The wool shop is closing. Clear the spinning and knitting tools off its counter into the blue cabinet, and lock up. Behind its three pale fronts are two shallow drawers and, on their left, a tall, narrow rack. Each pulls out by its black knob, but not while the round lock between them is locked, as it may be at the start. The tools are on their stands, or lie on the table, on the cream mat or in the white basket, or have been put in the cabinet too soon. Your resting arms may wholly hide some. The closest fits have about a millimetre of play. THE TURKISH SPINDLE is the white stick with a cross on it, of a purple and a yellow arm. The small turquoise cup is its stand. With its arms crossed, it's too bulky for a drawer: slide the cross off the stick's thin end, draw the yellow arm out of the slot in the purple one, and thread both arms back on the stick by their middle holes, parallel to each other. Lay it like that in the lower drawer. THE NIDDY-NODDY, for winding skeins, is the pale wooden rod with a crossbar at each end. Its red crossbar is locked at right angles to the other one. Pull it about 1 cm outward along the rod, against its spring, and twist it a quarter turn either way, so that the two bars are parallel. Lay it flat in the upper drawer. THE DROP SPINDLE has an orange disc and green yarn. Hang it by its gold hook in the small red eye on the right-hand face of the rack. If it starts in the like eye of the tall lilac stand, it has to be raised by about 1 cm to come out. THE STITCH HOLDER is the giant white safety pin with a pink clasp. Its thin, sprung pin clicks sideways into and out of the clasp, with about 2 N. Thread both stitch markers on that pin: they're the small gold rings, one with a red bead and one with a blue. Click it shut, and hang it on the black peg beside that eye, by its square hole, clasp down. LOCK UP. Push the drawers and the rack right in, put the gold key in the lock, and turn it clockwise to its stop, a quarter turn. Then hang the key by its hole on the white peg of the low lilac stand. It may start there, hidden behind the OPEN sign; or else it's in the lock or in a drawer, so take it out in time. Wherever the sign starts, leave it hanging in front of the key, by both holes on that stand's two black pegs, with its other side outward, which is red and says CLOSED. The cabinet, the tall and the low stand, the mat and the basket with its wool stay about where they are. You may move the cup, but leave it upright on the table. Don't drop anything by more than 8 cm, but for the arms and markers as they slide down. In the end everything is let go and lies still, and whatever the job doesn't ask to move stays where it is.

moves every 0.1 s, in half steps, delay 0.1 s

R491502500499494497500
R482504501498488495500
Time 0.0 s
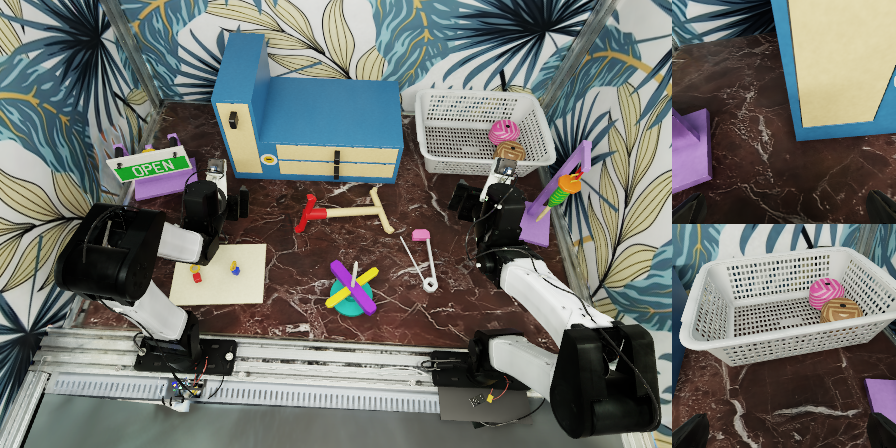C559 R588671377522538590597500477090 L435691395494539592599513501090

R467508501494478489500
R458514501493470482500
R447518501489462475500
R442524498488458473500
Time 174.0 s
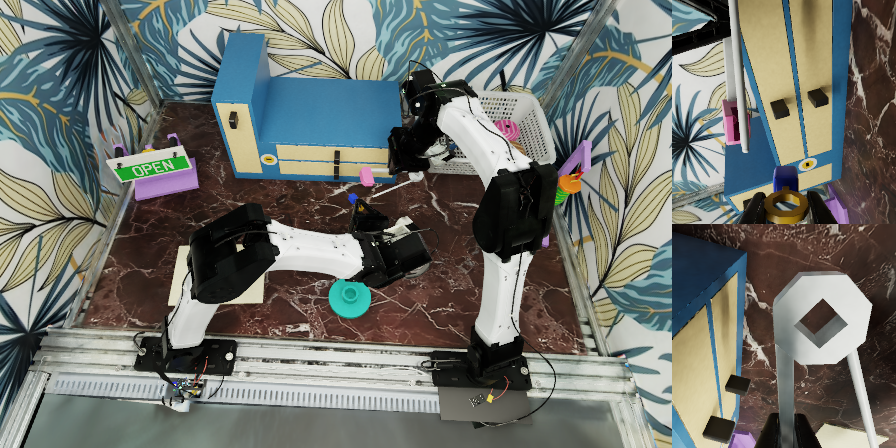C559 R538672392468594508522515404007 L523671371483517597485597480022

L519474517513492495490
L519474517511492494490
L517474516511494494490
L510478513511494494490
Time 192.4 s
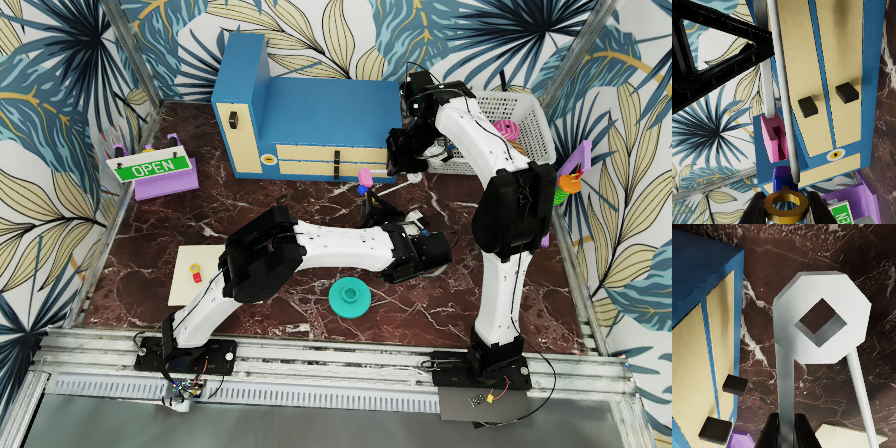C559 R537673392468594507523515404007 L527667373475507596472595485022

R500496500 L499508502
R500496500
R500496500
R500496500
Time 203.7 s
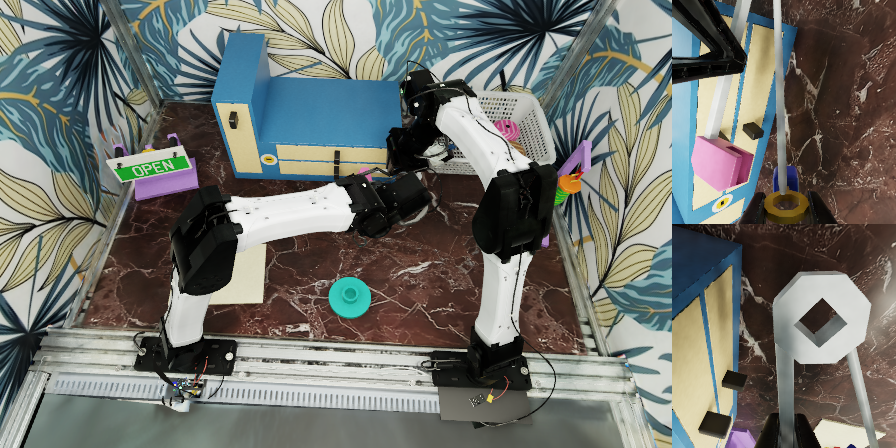C559 R536671391467594507523515404007 L526669375502567574527571435022

R482502492
R484502493
R485502494 L502500501502500501490
R487502494 L503498503504498500490
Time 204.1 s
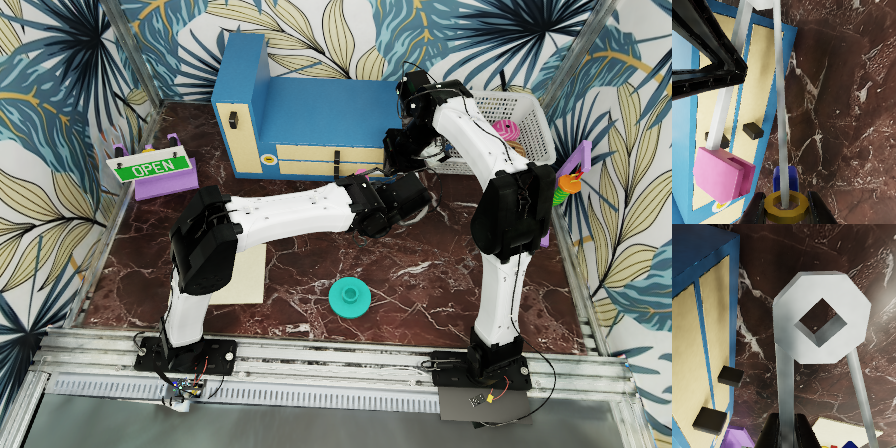C559 R535671390467594506524515404007 L526669375502567574527571435022

R489502495 L507496510512500503490
R493502497 L512492518517500505490
R493502495 L519492521526502509490
R495502496 L527492523533504514490
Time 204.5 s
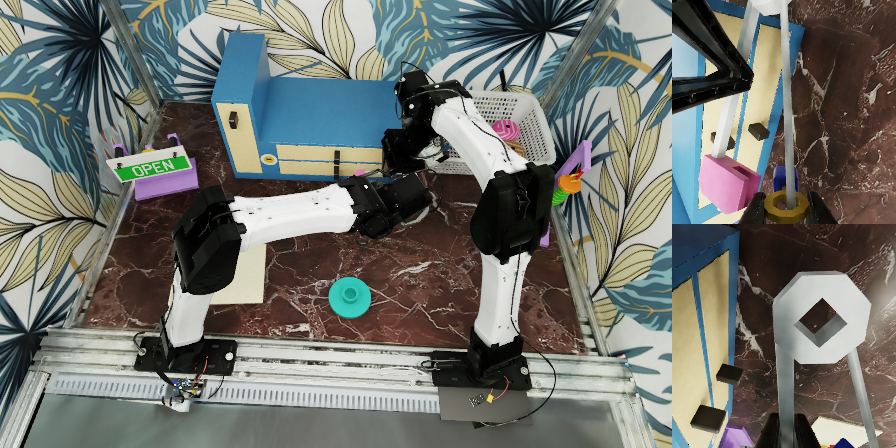C559 R534671390467594506525515404007 L526669377500563578525575439022

R495502496 L531492520537506516490
R497502497 L527494518536506518490
R499502497 L519494517530506516490
L516496514527506518490
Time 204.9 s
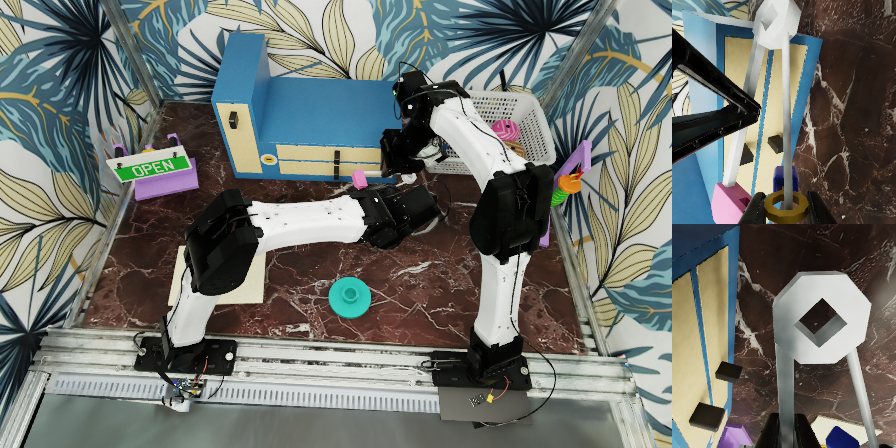C559 R533671390467594506525515404007 L531670378498550587516586451022

L515498511524506519490
L514502508522508520490
L511506505517508521490
L507506505515506520490
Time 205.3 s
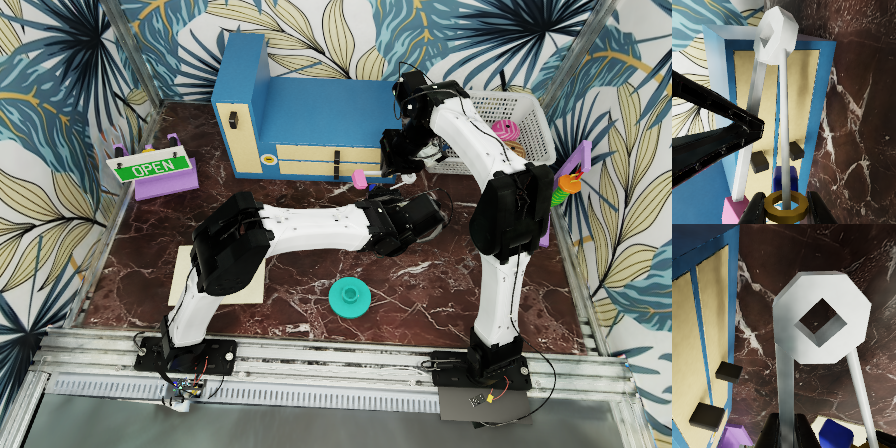C559 R533671390467594506525515404007 L533670379497542591506591459022

L505500502511504514490
L504500502508502508490
L503498499505502504490
hold
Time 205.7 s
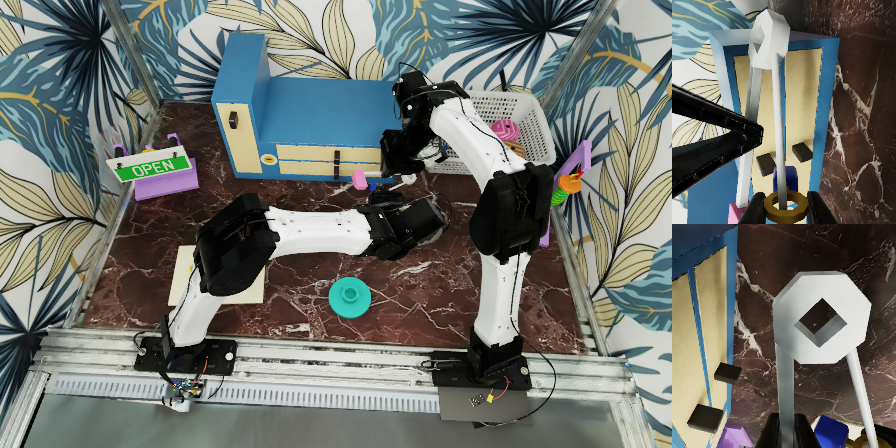C559 R533672390467594506525515404007 L534670380496538592501593462022

hold
hold
hold
hold
